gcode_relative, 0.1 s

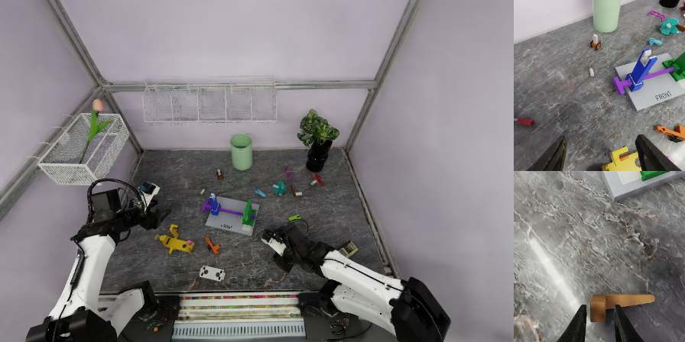R 159 -137 41, 30 42 -86, 81 -59 0, 29. L 286 280 186, 67 -43 -61, -55 -84 -1, 63. Camera -117 -55 878, 63 -1 -77, -2 -100 0

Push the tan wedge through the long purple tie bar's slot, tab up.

T1 G91 G1 X0.0 Y0.4 Z-1.4 A-0.2 B0.2 C0.0 S27.5
T2 G91 G1 X0.0 Y0.0 Z0.0 A0.0 B0.0 C0.0 S63.7
